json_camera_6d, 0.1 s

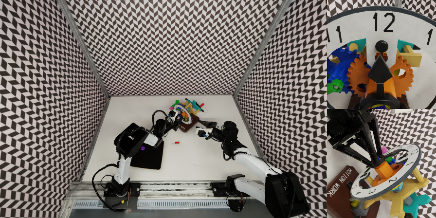R 216 95 810, -69 -37 62, 22 -92 -31, 37. L 110 54 902, 74 -52 43, 67 54 -50, 34. Camera 881, -2 -63 -78
{"right": {"position": [0.216, 0.095, 0.810], "rotation": [-0.688, 0.084, -0.721, 0.216, -0.925, -0.314], "gripper": 0.037}, "left": {"position": [0.110, 0.054, 0.902], "rotation": [-0.030, -0.659, -0.752, 0.672, 0.543, -0.503], "gripper": 0.034}}

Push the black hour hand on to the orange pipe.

{"right": {"position": [0.216, 0.095, 0.810], "rotation": [-0.688, 0.084, -0.721, 0.216, -0.925, -0.313], "gripper": 0.037}, "left": {"position": [0.115, 0.048, 0.905], "rotation": [-0.038, -0.658, -0.752, 0.671, 0.541, -0.507], "gripper": 0.000}}
